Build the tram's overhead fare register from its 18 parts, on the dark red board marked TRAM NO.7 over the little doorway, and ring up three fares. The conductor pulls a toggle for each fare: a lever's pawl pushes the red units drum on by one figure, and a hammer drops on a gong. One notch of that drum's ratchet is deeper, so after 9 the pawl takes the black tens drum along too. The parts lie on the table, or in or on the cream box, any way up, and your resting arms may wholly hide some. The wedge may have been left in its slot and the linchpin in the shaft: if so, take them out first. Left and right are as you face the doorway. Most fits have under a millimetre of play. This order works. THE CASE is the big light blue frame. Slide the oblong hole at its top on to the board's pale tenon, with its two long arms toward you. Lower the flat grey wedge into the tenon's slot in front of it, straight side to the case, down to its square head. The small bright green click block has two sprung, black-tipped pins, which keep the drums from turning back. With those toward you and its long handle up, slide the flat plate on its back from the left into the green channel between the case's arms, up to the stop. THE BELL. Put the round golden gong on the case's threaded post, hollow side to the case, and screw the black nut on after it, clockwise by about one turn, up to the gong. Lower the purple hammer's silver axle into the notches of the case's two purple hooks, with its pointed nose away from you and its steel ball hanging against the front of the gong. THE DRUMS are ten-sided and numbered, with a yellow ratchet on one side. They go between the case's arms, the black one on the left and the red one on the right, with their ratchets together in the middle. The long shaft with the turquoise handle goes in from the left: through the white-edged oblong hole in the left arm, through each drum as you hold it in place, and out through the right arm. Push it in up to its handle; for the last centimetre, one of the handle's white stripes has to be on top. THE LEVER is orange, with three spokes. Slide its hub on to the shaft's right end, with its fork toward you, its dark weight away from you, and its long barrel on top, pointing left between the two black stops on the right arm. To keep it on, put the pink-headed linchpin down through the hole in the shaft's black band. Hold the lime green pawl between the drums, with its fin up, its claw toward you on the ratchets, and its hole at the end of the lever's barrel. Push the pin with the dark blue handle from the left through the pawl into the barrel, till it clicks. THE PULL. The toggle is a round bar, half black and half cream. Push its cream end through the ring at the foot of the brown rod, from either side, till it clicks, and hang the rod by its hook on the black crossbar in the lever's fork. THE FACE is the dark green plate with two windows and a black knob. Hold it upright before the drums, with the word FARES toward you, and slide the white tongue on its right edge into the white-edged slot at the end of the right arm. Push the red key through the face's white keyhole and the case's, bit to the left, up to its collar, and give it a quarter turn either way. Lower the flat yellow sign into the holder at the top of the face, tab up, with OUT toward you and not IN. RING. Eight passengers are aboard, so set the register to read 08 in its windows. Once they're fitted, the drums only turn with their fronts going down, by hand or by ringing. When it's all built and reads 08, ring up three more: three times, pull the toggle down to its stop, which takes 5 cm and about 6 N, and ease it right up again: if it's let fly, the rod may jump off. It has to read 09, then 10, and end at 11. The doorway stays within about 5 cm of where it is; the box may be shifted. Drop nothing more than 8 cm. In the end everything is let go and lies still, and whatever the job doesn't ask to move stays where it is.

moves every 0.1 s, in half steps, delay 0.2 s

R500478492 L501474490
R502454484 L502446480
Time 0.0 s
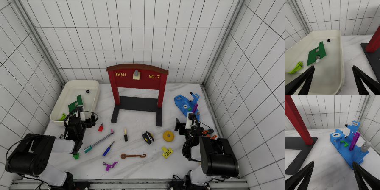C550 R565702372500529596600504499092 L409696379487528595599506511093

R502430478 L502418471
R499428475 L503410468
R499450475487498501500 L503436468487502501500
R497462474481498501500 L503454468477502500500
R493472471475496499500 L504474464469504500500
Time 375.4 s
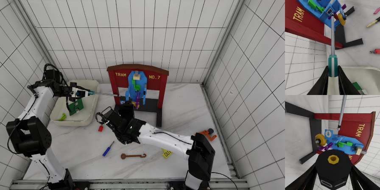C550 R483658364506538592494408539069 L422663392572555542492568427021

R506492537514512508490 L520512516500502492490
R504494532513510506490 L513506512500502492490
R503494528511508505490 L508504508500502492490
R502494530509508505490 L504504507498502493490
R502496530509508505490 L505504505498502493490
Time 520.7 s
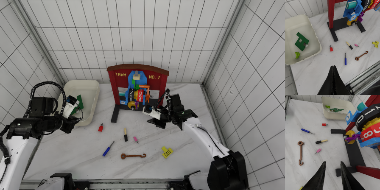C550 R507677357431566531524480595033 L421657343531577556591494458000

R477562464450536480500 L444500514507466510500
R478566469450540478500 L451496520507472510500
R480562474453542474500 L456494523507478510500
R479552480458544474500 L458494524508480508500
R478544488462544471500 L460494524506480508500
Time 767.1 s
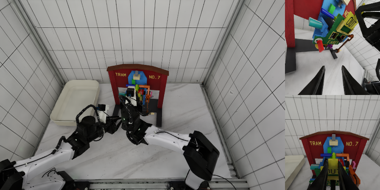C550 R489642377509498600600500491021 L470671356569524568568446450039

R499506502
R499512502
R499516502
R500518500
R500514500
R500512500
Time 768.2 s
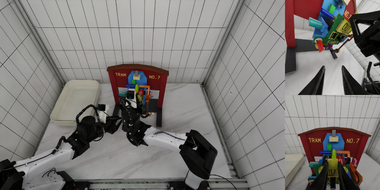C550 R489647377510498600600500490021 L470671356569524568568446450040

hold
hold
hold
R500502500501500498516
R500502500501500498516
R500502500501500498514
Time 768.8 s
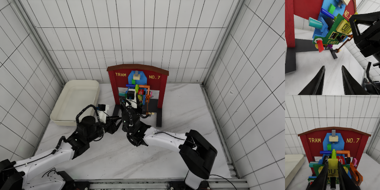C550 R489647377510497600600500490021 L470671356569524568568446450040

hold
hold
hold
hold
hold
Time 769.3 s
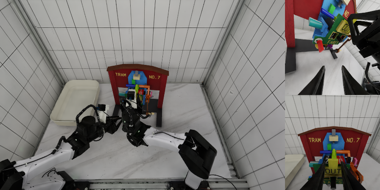C550 R489647377509497600600501491035 L470671356569524568568446450040

hold
hold
R500496485
R498492470
R496494453
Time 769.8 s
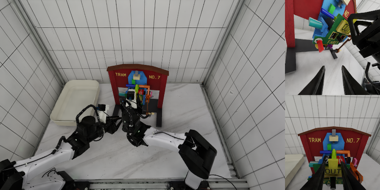C550 R489647377509497600600500491035 L470671356569524568568446450040

R496490439499500504500
R501488430499500518500 L503504497503498503500
R505482429500500531500 L505508491507496504500
R511486430498500545500 L508512488512492508500
R514494435496498553500 L508516488518490511500
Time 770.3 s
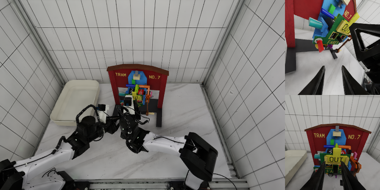C550 R486650369506499600600499494035 L470671356569524569568447450040

R519502441493498556500 L507520490523486515500
R523504446492496560500 L508518494527482516500
R528508452491498562500 L513520497534476520500
R529512454489498561500 L515522500537472523500
R532516459489498561500 L513518504541466524500
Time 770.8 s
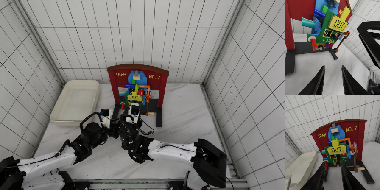C550 R486650358500503600596528499035 L475672352565519573572456447040

R535518462487498561500 L508510508541462524500
R542522470487500561500 L503504511540462521500
R540524476487498561500 L498502514536462518500
R540532484485498560500 L495498519533464517500
R539536488483498560500 L496496522529466514500
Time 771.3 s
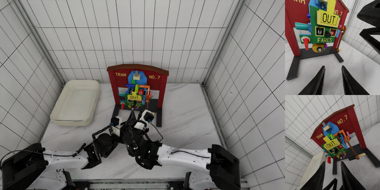C550 R492654352497509600580560497035 L482677350553511584584479450040

R538540496481500559500 L497490524525468513500
R541544503480502559500 L499490525522472510500
R541550509480502559500 L498494522518476511500
R538556513478502556500 L496502522514480510500
R536560518478504558500 L496504513508486508500
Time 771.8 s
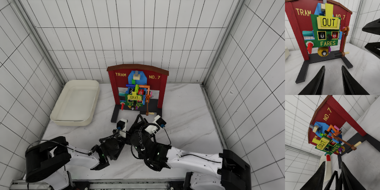C550 R499662351491517598555583491035 L483677354537501593593494463040

R533560524478504558500 L498504508505490505500
R533560532480504559500 L497504503503494505500
R528552533482504557500 L500508500500496506500
R514530525489502547500 L502514499500498506500
R504520522493500540500 L502516499498500506500
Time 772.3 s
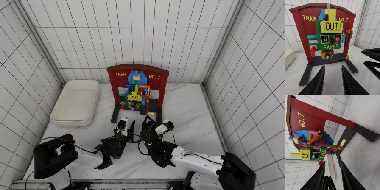C550 R508676357490528595527593475035 L483676356531497595595497469040

R504520522495498534500 L502514501
R510522524494500528500 L502508501
R509518521495500524500 L500506500
R499504512499500518500 L500506500
R499500510500500516500 L500504500
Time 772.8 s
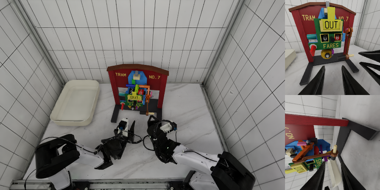C550 R512683362486532594509595469035 L483677356530497595595499470040

R502500509500500515500 L500504500
R507504512501502513500
R507508510499502512500
R507506512499502512500
R507504512501502513500
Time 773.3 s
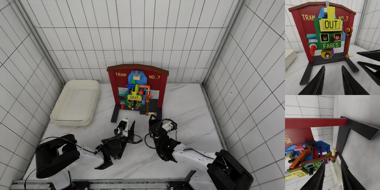C550 R513685364483533593502594467035 L483677356530498595595499470040

R504500507502502509500
R501498502502500507500
R499492502502500507500
R501492502
R502494501
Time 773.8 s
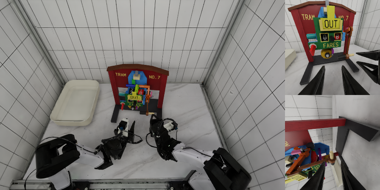C550 R514687366482533593499594467035 L483677356530498595595500470040

R502494501
R502496501
R502496501
R502496501
hold
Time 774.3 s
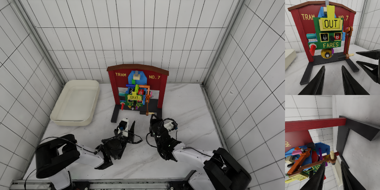C550 R513686366481532593497594467035 L483678356530498595595500470040

hold
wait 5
R500500506501502498507
R498502514501502498507
R497504520
R494508528499502498500
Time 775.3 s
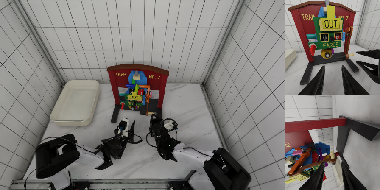C550 R514686366482532593496594467040 L483678356530498595595500470040

R489504532
R486498536
R484494527
R485496525
R483498522
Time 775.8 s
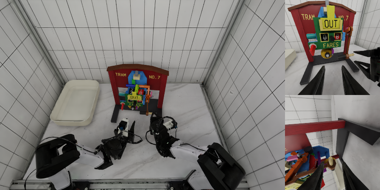C550 R515689370485533593496594466042 L483678356530498595595500470040

R482498526
R481498522502494499500
R482496520502494499500
R483496518502494499500
R484496519502494499500
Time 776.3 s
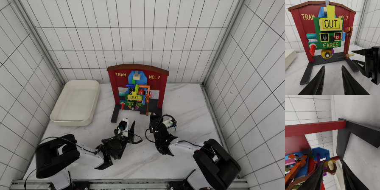C550 R514689373485533593495594466042 L483678356530498595595500470040

R484498519501494498500
R484498514501494498500
R484496512501494498500
R485498508501494498500
R485498508501494498500
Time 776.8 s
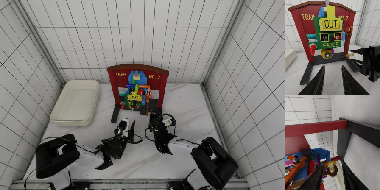C550 R514690374485532593495594467042 L483678356530498595595500470040

R485498508501494498500
R488498507
R493498504
R497500503
hold
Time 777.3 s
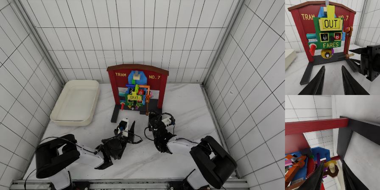C550 R512689375484532593496594467042 L483678356530498595595500470040

hold
hold
hold
R500500500500500500460
R500500500500500500460
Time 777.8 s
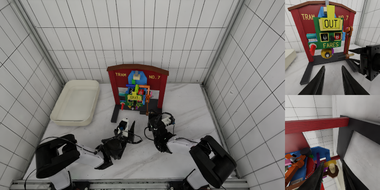C550 R512689375483532593497594467042 L483678356530498595595500470040

R500498500500500500480
R500498500500500500490
R500498500500500500490
R500500500500500500490
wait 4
R499522496497500497490
R496546493491498493490
R499570487488498490490
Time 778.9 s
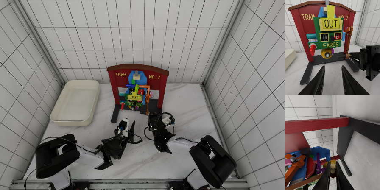C550 R512689376483532593497594467011 L483678356530498595595500470040

R503588482485498487490
R508586479486498490490
R510580480488498490490
R507566481491498493490
R505558483493498496490
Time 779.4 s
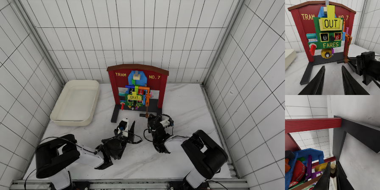C550 R512699376484536592500593463011 L483678356530498595595500470040

R505554483495498496490
R505548483495498496490
R508552479491498493490
R510556478488498490490
R513556477486498490490
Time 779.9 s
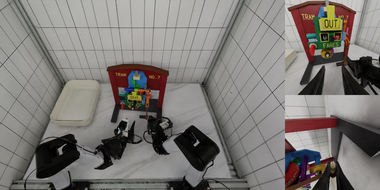C550 R511703376483534593498594465011 L483678356530498595595500470040

R513556475484498489490
R507532481491498493490
R503508490500500500490
R501508490
R503510488
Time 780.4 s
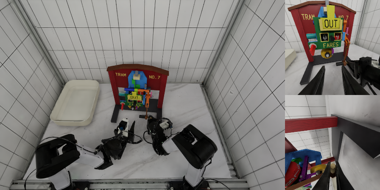C550 R511703377482532593496594467011 L483678356530498595595500470040

R505516489
R506518487
R506520487495500496490
R506520487495500496490
R507520490495500496490
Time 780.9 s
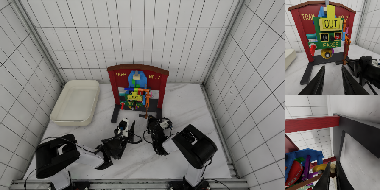C550 R510701377482530594495595469011 L483678356530498595595500470040

R505516491
R502510494
R501508496
R501508496
R501508496
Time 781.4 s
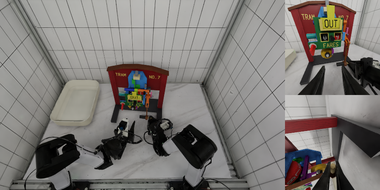C550 R511703376482531593496595468011 L483678356530498595595500470040

R501508496
R503508497
R502508499
R502508499
R502508499
R502506499
R502506499
R502496499
R502484499
R502472499
R502462501
R499450504
R496436507504502501490
R493428510507502504490
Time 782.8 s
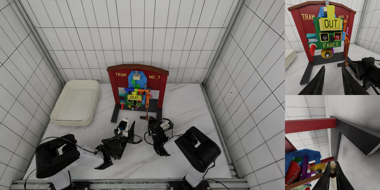C550 R512703375483535592498593464011 L483678356530498595595500470040

R490420512509502507490
R490424512510500507490
R492430512510500507490
R493436510510500507490
R492438512512500508490
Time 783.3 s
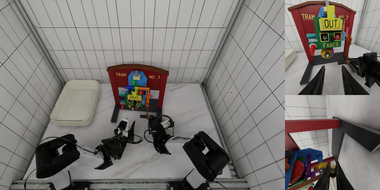C550 R512698374484537591500593462011 L483678356530498595595500470040

R490438512512500510490
R490440514514500510490
R490440514514500510490
R490442514516500511490
R490440514516500511490
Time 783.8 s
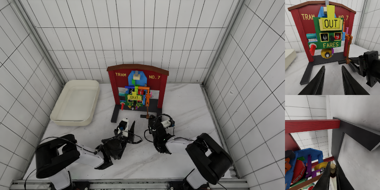C550 R513697374485539591502592460011 L483678356530498595595500470040

R489440516516500511490
R490446514514500510490
R493462509510500507490
R497484503505500504490
hold
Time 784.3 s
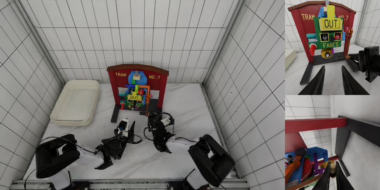C550 R511691375483534593498594465011 L483678356530498595595500470040

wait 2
R503522497497500497490
R504544493493500494490
R507570490488498490490
R508592486485498487490
R509594484484498489490
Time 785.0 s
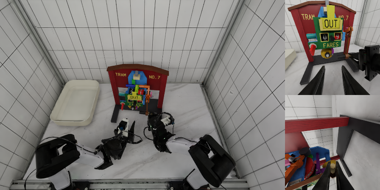C550 R511690376483533593497594466011 L483678356530498595595500470040

R508584486488498490490
R505568489491498493490
R505562489493498496490
R506560487491498495490
R508562486491498493490
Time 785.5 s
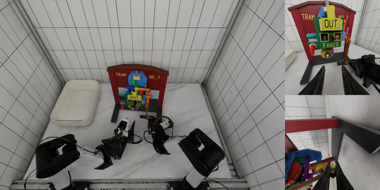C550 R512701375484536592499593464011 L483678356530498595595500470040

R506554487491498493490
R508556486490498493490
R509556484486498490490
R511554482484498489490
R507532490491498493490
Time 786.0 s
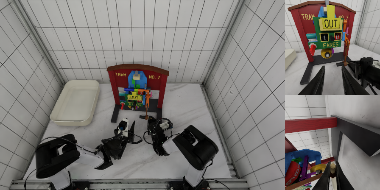C550 R511703376483532593497594467011 L483678356530498595595500470040

R501508498500500500490
R503508497
R503510497
R504516495
R504518495495498496490
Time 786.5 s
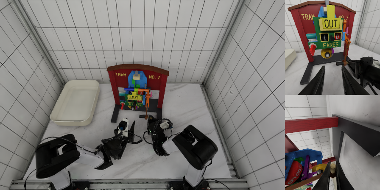C550 R511702376483530594495595468011 L483678356530498595595500470040

R504520495495498496490
R504520493495498496490
R504520495495498496490
R504518495495498496490
R501514496
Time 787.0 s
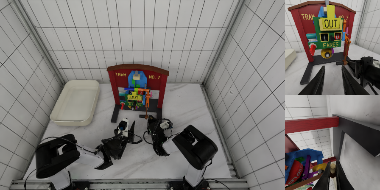C550 R511702376483530594495595469011 L483678356530498595595500470040

R499510498
R499508498
R499508498
R499508498
R501508498
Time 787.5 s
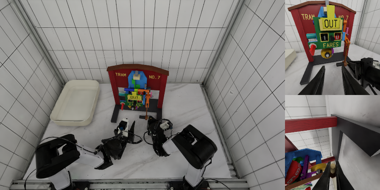C550 R511703376482531593496595468011 L483678356530498595595500470040

R502508499
R502506499
R501506498
R501506498
R502506499
R502506499
R501496498
R501484498
R502472499
R502462501
R498450501
R494438507
R493428510507502506490
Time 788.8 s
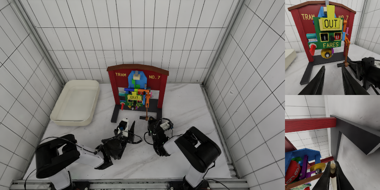C550 R512703374483535592499593464011 L483678356530498595595500470040

R492422512510502507490
R492424512510502507490
R495430511510502509490
R495436511510504509490
R495438511512502510490
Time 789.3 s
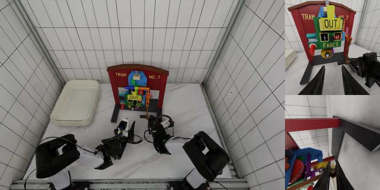C550 R512698374483537591501593462011 L483678356530498595595500470040

R494442513514502510490
R494444513513504512490
R492444512513502512490
R492442512515502513490
R494442515515504513490
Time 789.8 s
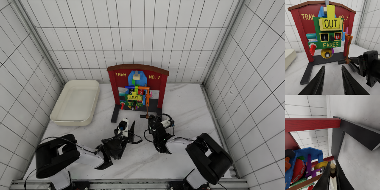C550 R512697374484539591502592461011 L483678356530498595595500470040

R492440514515504513490
R494446513515504513490
R497464510510504509490
R501486504505502505490
hold
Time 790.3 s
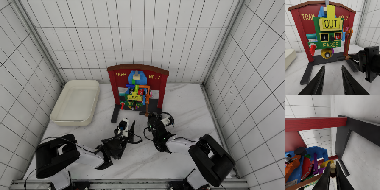C550 R511691375483534592499594465011 L483678356530498595595500470040

hold
hold
R503522497496500499490
R504544493493500496490
R505568489490500493490
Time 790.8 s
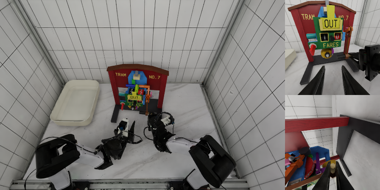C550 R511690376483533593498594466011 L483678356530498595595500470040

R509592484485498487490
R511594482485498487490
R508582486488498490490
R505566489493498494490
R505560491495498496490
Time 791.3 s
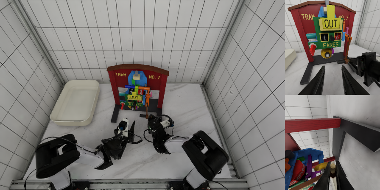C550 R512699375484537592500593463011 L483678356530498595595500470040

R505556489495498496490
R505548489495498496490
R508552486491498493490
R509556482488498490490
R512554480487498488490
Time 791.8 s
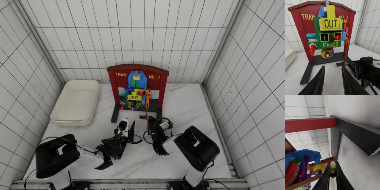C550 R511703376483534593497594465011 L483678356530498595595500470040

R512554480485498487490
R508532488491498493490
R503508497501498498490
R503508497
R501510496
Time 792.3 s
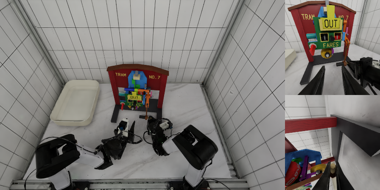C550 R511703376483532593496594467011 L483678356530498595595500470040

R502516492
R504518493497498495490
R504520493495498495490
R504522493495498495490
R504522493495498495490
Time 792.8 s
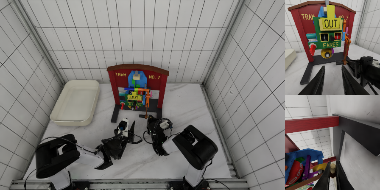C550 R510701377482530594494595469011 L483678356530498595595500470040

R502518492495498495490
R501512496
R499508498
R501508498
R499508498
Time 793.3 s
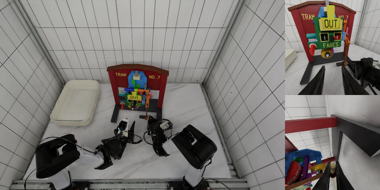C550 R511703376483531594495595468011 L483678356530498595595500470040

R501508498
R499508498
R501508498
R501508498
R501506498
R501506498
R501506498
R502496499
R502484499
R502472499
R501462498
R498450501
